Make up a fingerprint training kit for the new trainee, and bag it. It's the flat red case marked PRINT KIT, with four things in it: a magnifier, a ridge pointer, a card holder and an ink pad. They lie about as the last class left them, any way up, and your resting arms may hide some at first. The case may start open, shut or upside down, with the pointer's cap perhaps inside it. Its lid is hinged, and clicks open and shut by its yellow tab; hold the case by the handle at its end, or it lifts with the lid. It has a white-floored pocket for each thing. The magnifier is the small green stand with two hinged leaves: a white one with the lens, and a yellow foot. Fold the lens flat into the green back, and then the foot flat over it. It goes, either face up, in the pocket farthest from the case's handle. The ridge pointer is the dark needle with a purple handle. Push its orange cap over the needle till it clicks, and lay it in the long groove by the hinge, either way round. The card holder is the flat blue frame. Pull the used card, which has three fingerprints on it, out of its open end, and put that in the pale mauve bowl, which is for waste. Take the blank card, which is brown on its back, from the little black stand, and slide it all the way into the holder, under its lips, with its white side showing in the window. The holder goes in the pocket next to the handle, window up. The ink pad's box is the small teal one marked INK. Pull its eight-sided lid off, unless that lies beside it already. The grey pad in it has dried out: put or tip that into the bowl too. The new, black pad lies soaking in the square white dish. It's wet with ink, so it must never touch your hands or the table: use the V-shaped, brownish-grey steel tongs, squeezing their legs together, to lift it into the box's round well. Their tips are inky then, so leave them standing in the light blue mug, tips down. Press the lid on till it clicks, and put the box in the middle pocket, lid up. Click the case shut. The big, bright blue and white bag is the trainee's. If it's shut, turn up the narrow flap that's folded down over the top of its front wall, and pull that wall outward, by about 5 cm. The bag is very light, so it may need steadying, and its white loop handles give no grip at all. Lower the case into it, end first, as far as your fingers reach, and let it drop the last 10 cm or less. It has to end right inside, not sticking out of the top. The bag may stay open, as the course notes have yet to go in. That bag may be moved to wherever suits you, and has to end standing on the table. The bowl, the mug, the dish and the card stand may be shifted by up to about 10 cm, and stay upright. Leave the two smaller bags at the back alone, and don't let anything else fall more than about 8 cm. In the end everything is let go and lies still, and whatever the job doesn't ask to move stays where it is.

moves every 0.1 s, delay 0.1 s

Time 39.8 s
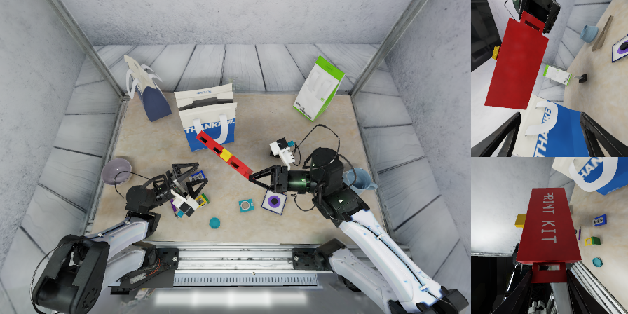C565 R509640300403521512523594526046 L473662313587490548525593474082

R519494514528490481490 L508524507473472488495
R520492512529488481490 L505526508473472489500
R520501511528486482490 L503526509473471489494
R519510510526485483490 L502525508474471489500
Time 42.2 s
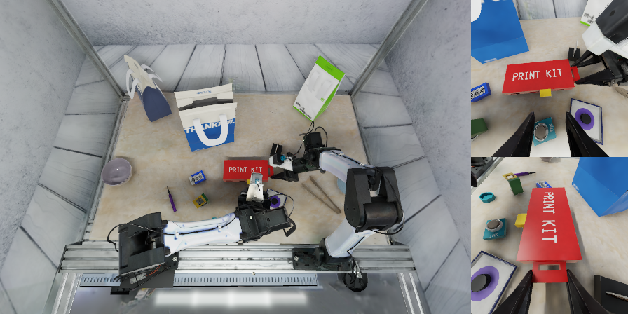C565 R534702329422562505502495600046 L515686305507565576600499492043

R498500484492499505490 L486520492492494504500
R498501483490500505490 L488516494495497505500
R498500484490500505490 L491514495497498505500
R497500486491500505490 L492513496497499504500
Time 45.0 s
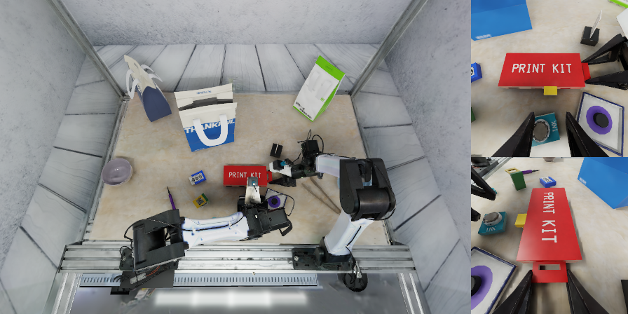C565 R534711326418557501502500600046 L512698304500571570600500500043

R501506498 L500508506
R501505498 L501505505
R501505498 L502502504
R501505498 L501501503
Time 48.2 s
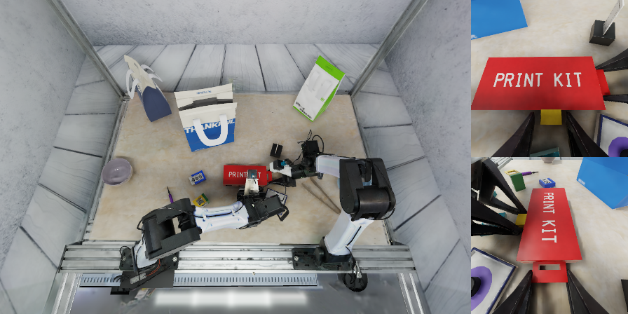C565 R534711326417556502502500600046 L512707314499571570600503498038

R502504499 L500499500500500500488
R502505499
R502505499
R502505499
R502505499 L500499500500500501506
R503505499
R503505499
R503505499
R502505499
R502505499
R502505499
R503505499
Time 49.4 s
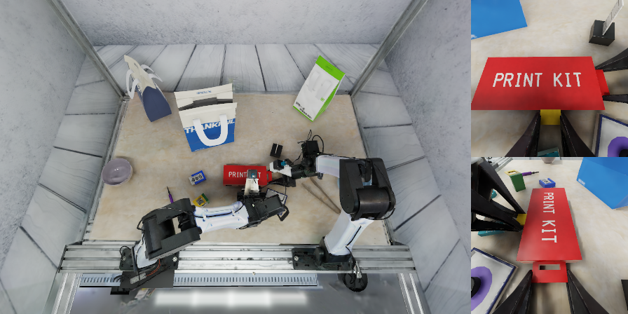C565 R534711326417556502502500600046 L512707314499571570600503498026

R503504499500501497490
R503504499500501497490 L501495501
R503504499500500497490 L501491502499500499500
R502504499500500497490 L501487503
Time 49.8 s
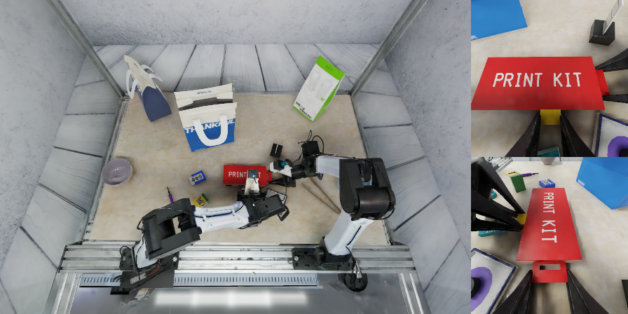C565 R534711326417555502503500600046 L512707314499571570600504498026

R502504500500500497490 L502483504498499498500
R502504500500500497490 L502478506
R502504500500500497490 L502474507499500498500
R502503500500500497490 L501467512499500498509
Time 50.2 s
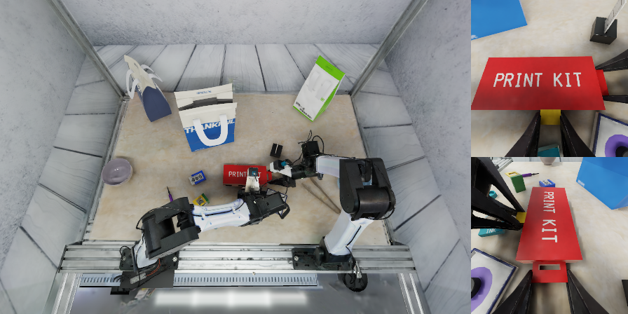C565 R534711326417555502503500600046 L512705314498575567600505498026

R502503500500500497490 L501459518499500498500
R502503500500500497490 L501454524499500497500
R502503499500500497490 L501452529499499496500
R502503499500500497490 L501454534500498495500
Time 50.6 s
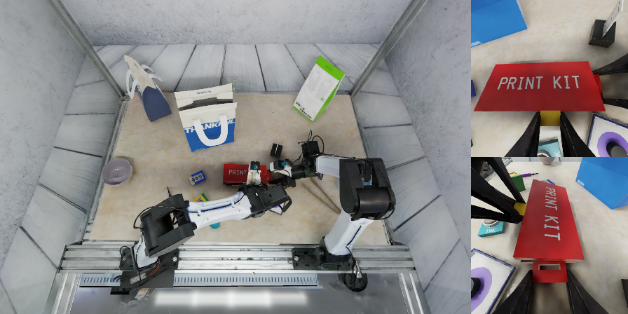C565 R534711326417555502503500600046 L513700316496579562600508497027

R502503499500500497490 L501458536500498495500
R502503498500499497490 L501465539500498495500
R502503498500499497490 L500473539499499496500
R502503498500499497490 L500485535497500498500
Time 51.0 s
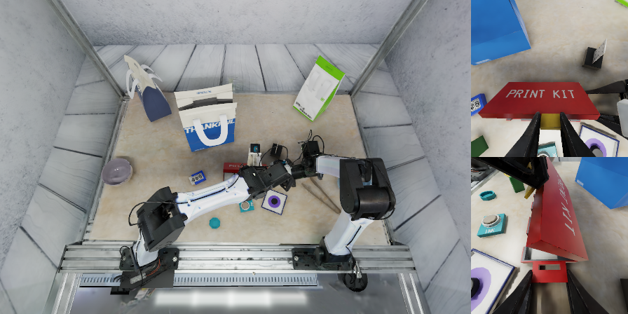C565 R534711326417555503503500600046 L513688327498580560600504499026

R502503498500499497490 L499492533496501500500
R502503498500499497490 L499498533495501500500
R502503498500499497490 L499501534494501500500
R502503498500499497490 L499503523496501500500
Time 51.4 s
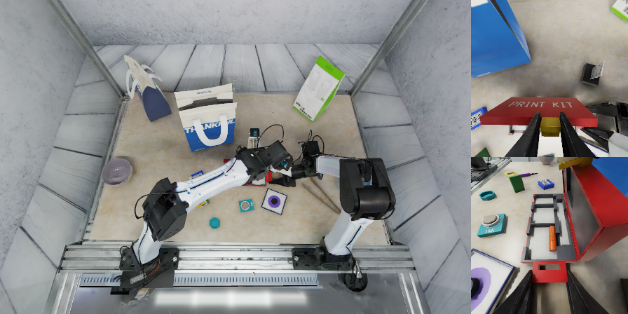C565 R534711326417555503503500600046 L514685338498582557600503499026

R502503498500499497490 L499507520496501500500
R502503498500499497490 L499508517496501500500
R502503498500499497490 L500509520496501500500
R502503498500499497490 L500509515497500499500
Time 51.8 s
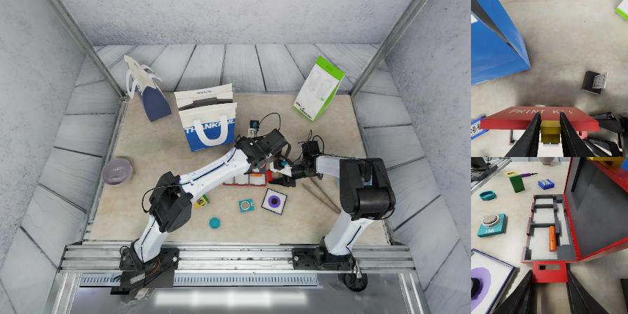C565 R534711326417555503503500600046 L514685344498584554600504499026

R502503498500499497490 L500509511497500499500
R502503498500499497490 L500509509
R502503498500499497490 L500509511497500500500
R502503498500499497490 L500510511
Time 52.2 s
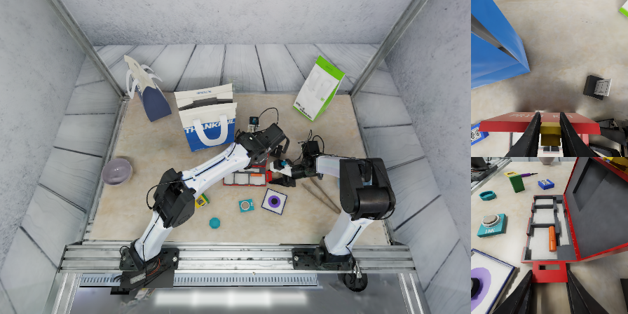C565 R534711326417555503503500600046 L514686348498585552600504498026

R502503498500499497490 L500510511
R502503498500499497490 L500510510498500499500
R502503498500499497490 L500510510
R502503498500499497490 L500509508
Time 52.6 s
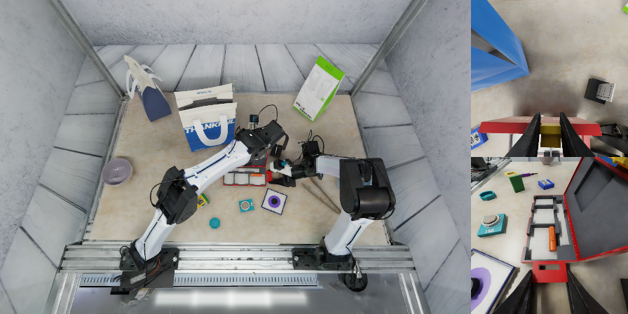C565 R534711326417555503503500600046 L514688350497586551600504498026

R502503498500499497490 L500508505
R502503498500499497490 L500507503
R502503498500499497490 L500507503
R502503498500499497490 L500507503
R502503498500499497490 L500507503
R502503498500499497490 L500506503
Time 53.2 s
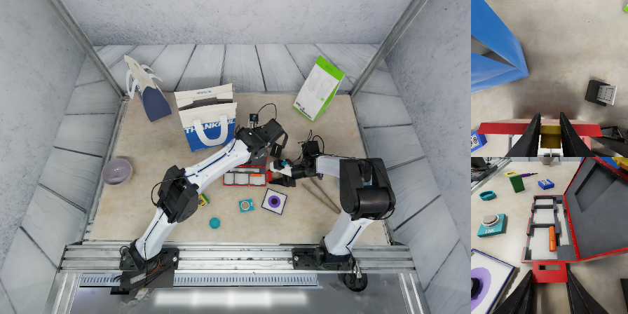C565 R534711326417555503503500600046 L514688351498586550600504498026

R502503498500499497490 L500506502
R502503498500499497490 L500505500
R502503498500499497490 L501504499
R502503498500499497490 L501503498
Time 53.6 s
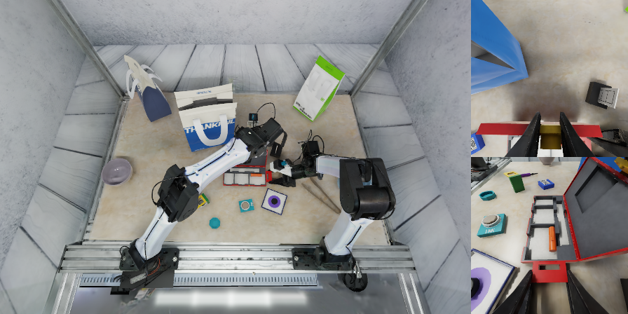C565 R534711326417555503503500600046 L514689352498586550600503498026

R502503498500499497490 L501503498
R502503498500499497490 L501502497
R502503498500499497490 L501502497
R502503498500499497490 L501502497
R502503498500499497490 L501502497
R502503498500499497490 L500502498
R502503498500499497490 L500502498
R502503498500499497490 L500502498
R502503498500499497490 L500502498
R502503498500499497490 L499502499
R502503498500499497490 L499502499
R502503498500499497490 L499502499
R502503498500499497490 L499502499
R502503498500499497490 L499502499
R502503498500499497490
R502503498500499497490
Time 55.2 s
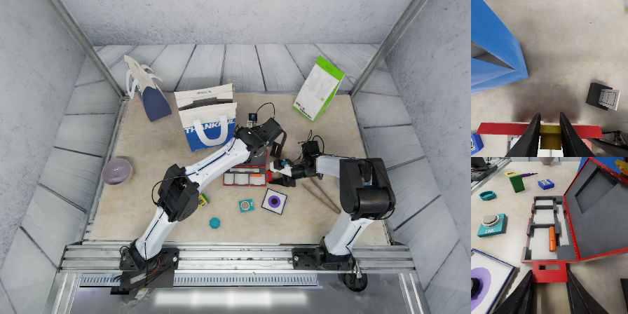C565 R534711326417555503503500600046 L513689353498586551600503499026

R502503498500499497490
R502503498500499497514 L500500499499500500516
R502503498500499497514 L500500499499500500516
R502503498500499497513 L500497501500500500510
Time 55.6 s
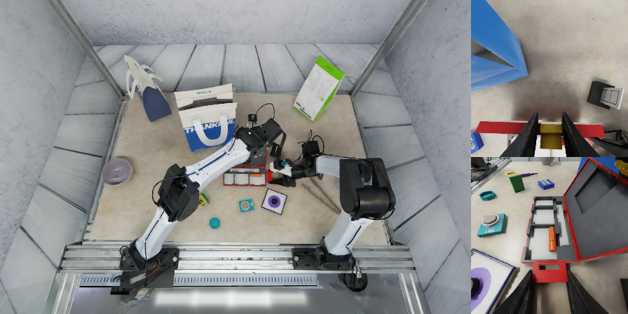C565 R534711326417555503503500600052 L513691352497588548600504499037

R502503497499499497500 L502491503
R502503497499500497500 L502491503
R502503497499499497500 L502491503
R502503497499499497500 L502491504
R502503497499500497500 L502491503
R511497497499500497500 L502480499
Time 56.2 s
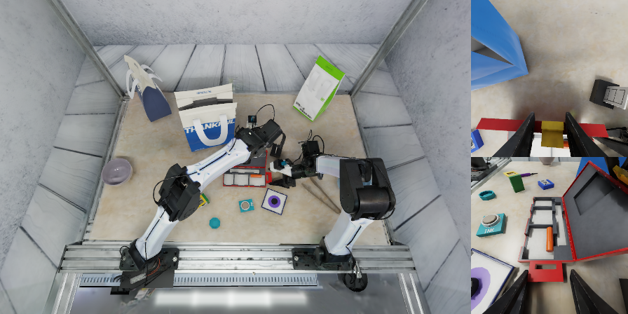C565 R534711326417555503503500600058 L513692352497588547600504499042

R520491497499500497500 L502470496
R528484496499499497500 L501462492
R532478498 L501458489
R522478499 L500469489
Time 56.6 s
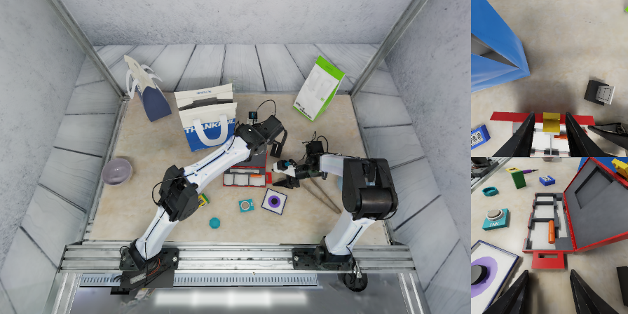C565 R539711325418558502503501600058 L513685351498588548600503499042

R509479499 L498480492
R497459501501497500495 L476497483499496500500
R492438504499497497495 L457504473498493499500
R488418507499497495491 L444505464497490497500
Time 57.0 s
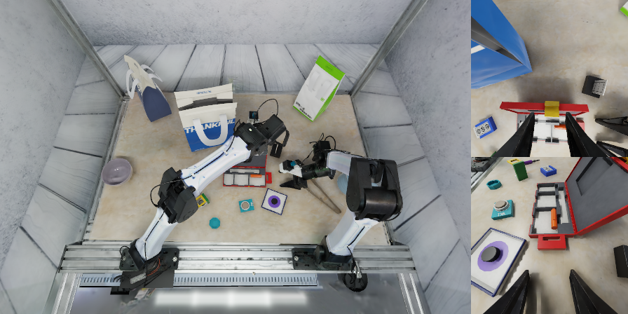C565 R545709324422563499502505600055 L510684346495589545600506499042

R485409506499497495493 L448495468501489492500
R482423499494498492490 L452493474502488489496
R480439493490499488494 L449500473501488490500
R476460491488499481491 L449505471500488491500
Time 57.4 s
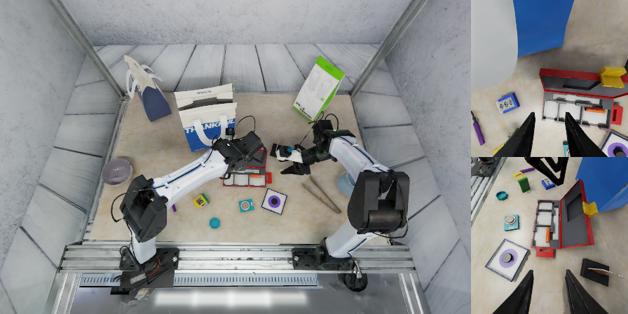C565 R542689328431573496497503600044 L490687332490592539599508508040

R474473492489499475494 L448509469499488492500
R474483494493501471491 L448509469499488493500
R475492496495503469494 L448509469499488493500
R477494498500506468491 L447511468498488493495
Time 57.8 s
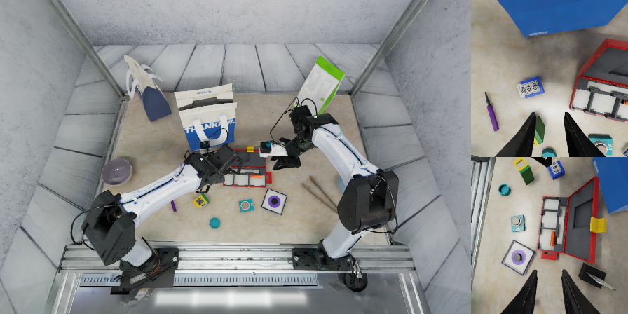C565 R533683327456589487492511599033 L471692321488594533598505519039

R477492502505507468493 L446512466498489494495
R481507503508507474495 L446513465497489494495
R485524504509508480500 L446515464497490495500
R490542504509508486500 L445516464496490495500
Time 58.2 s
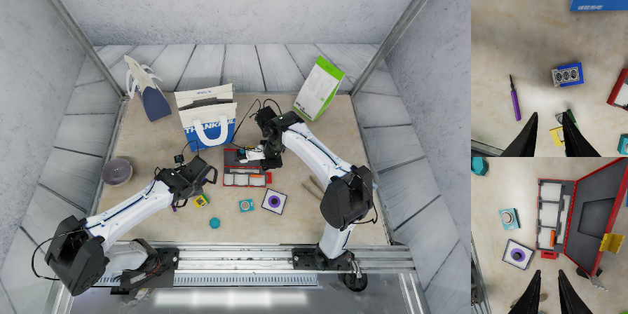C565 R525686327489599491495508600025 L452696309488595528595503531033

R488552507509507490500 L445517463496491496500
R487535510508506497500 L465512475497495497500
R484512512508504503500 L484507486
R484494512507504507500 L498504495499503499500
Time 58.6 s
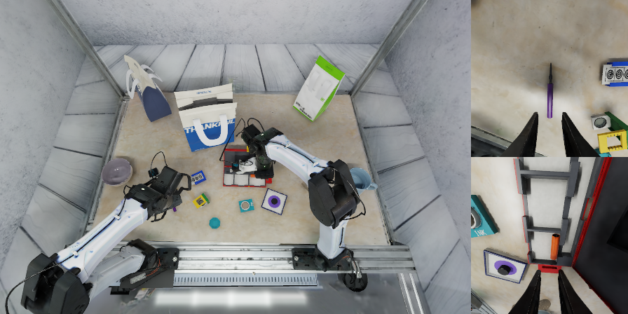C565 R526703326507600495499505600024 L436700300488597523590501543032

R486489509505503508500 L500503497
R487488504502502507500 L500503497
R488488502501501507500 L500503497
R488489501501501507500 L500502498
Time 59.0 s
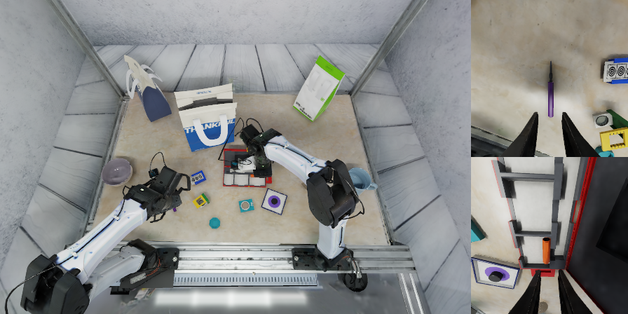C565 R525704328507600500501500600024 L436700299489597522591501541032

R489489501501501507500
R491489502501500506500
R493489502502500504500
R496492502
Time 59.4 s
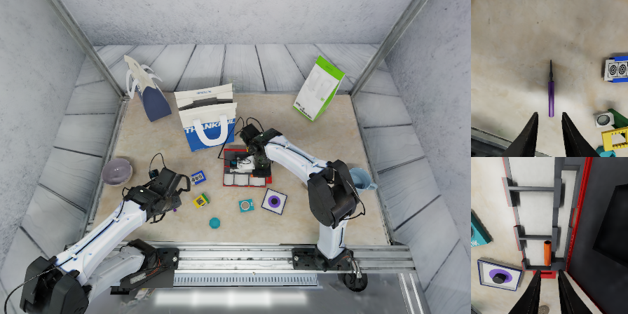C565 R523702328502600499502501600024 L436701299490597523592500540032

R499496501
hold
hold
R501502500
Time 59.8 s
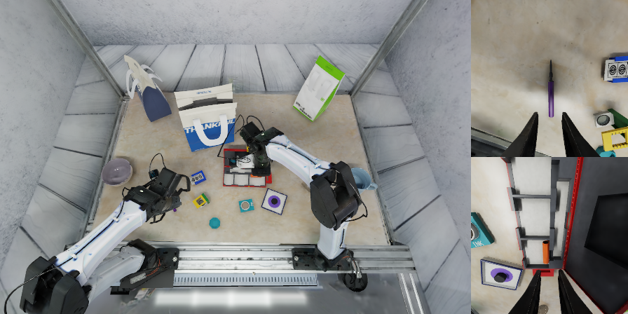C565 R522701328500600501502499600024 L436701299490597523592500540032

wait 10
R500507498 L499509502
R500512496500501499500 L499518504
R500517494 L499523505
R502520492499502499500 L500523508
R503517494 L501514509
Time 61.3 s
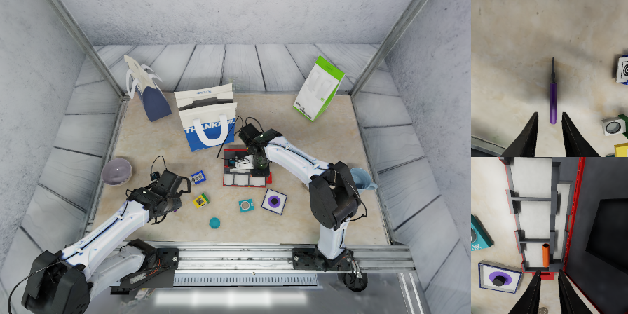C565 R522702328500600502502498600024 L435706298489597521592502540032

R502514497 L501512510
R502513498 L501511509
R503514496 L500513507
R504516495498501499500 L500509505
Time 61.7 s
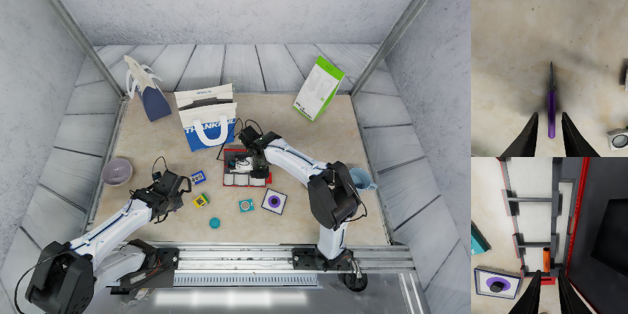C565 R521704328499600503503497600024 L435710300490597522592501540032

R504518495497501498500 L500504504
R504517495497501498500 L500502503
R504518495497501498500 L500502502
R504519495497501498500 L499502501
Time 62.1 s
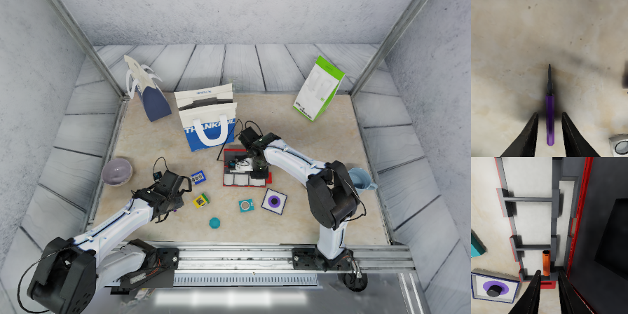C565 R521706328499600503503497600024 L436711301490597523592500540032

R505518494497501498500 L499502500
R505516494497501498500 L499502500
R505513494497501498500
R505512495497501498500
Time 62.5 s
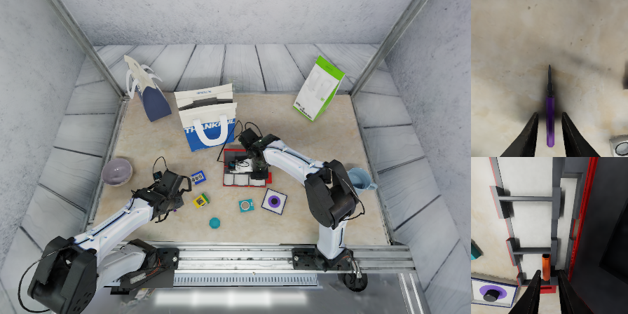C565 R521708328499600503503497600024 L436711301490597523592500540032

R505512494497501498500
R505510495
R503506496
hold
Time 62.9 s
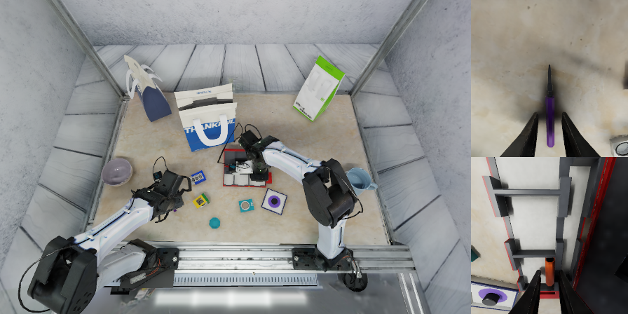C565 R522710327501600501503499600024 L436711301490597523592500540032

hold
hold
R501500500500500500475 L500501500499499501468
R501500499500500500475 L500501500499499501468
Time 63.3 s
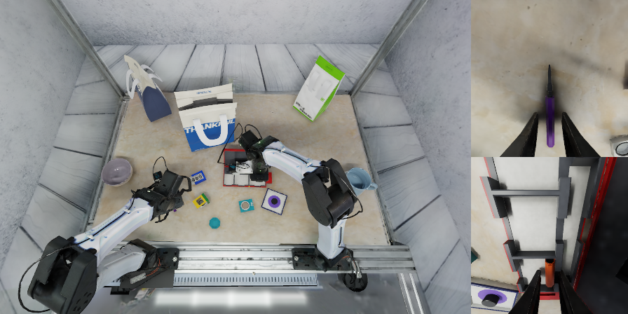C565 R522711327501600501504499600018 L435711301489597523592501540023

R501500500500500500489 L501501500500499500487
R501500500500500500490 L502501500500500499491
R501500500500500500490 L503501500500500499491
L503501500500500499491
L503501500
L503501500
L503501500
L503501500
L503501500
L503501500
L503501500
L503501500
R500492499 L503490500
R500484499 L503479500
R499476500501499501490 L511470503500506496491
